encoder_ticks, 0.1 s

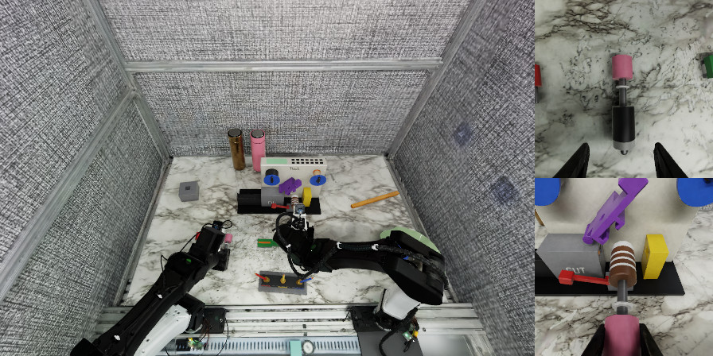R joints 60 97 48 3 53 40, 305 -42 114, 90 -3 -43, -3 -100 0, 27. L joints -26 46 27 -42 -7 -14, 194 236 80, 49 -9 -87, -18 -98 0, 55. Camera -118 64 887, 63 0 -78, -1 -100 -1
2734,3150,2593,2080,2649,2501,27,1754,2572,2357,1567,1964,1891,55

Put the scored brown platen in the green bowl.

2698,3068,2588,1964,2633,2549,0,1758,2600,2326,1646,1964,1889,56
